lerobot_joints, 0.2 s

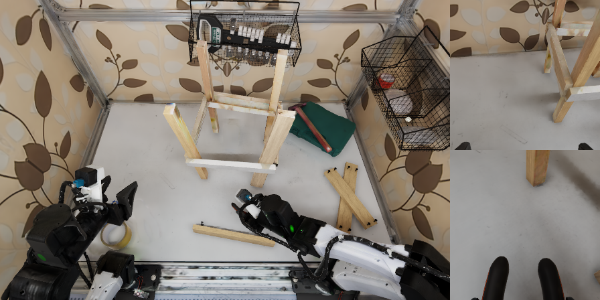R joints 53 63 22 5 6 -7, 203 -59 94, 56 59 -59, 79 -59 15, 53. L joints -9 18 51 -51 4 -3, 169 260 314, 93 -25 -29, -24 -97 7, 67. Camera -98 -1 873, 55 1 -83, 2 -100 0
{"right_j1.pos": 53.2, "right_j2.pos": 63.4, "right_j3.pos": 21.7, "right_j4.pos": 5.5, "right_j5.pos": 5.6, "right_j6.pos": -7.4, "right_grip.pos": 57, "left_j1.pos": -9.0, "left_j2.pos": 17.7, "left_j3.pos": 50.8, "left_j4.pos": -50.7, "left_j5.pos": 4.4, "left_j6.pos": -3.1, "left_grip.pos": 72}

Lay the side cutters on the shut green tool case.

{"right_j1.pos": 46.3, "right_j2.pos": 41.3, "right_j3.pos": 11.6, "right_j4.pos": 0.7, "right_j5.pos": 12.5, "right_j6.pos": -1.5, "right_grip.pos": 14, "left_j1.pos": -9.0, "left_j2.pos": 17.7, "left_j3.pos": 50.8, "left_j4.pos": -50.7, "left_j5.pos": 4.4, "left_j6.pos": -3.1, "left_grip.pos": 73}
